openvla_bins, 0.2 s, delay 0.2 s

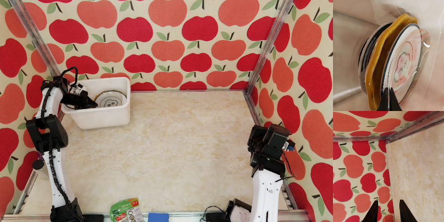R 361 79 763, 21 -36 91, -10 92 39, 32. L -379 -34 1002, 65 19 73, 66 -61 -44, 3. Camera 858, -1 -64 -76

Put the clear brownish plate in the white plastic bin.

128 128 128 128 128 128 89 128 128 128 128 128 128 0
